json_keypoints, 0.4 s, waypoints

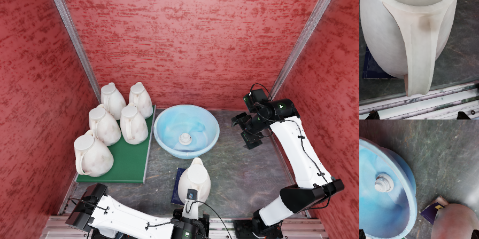R 298 -216 301, 31 10 -95, -86 -40 -32, 89. L 29 -10 183, 63 -26 -73, -21 -96 16, 67. Camera -125 66 867, 67 -3 -74, -2 -100 3
{"right": {"points": [260.9, -228.1, 414.7, 344.3, -194.1, 318.6, 250.8, -237.7, 283.7]}, "left": {"points": [-46.5, 21.4, 270.9, 19.9, -51.5, 190.0, 38.4, 31.9, 176.3]}}

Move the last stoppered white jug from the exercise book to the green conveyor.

{"right": {"points": [265.3, -232.1, 413.1, 348.6, -197.4, 316.9, 257.4, -247.8, 282.4]}, "left": {"points": [-31.2, 17.1, 295.2, 31.1, -58.4, 212.9, 50.9, 26.1, 197.6]}}
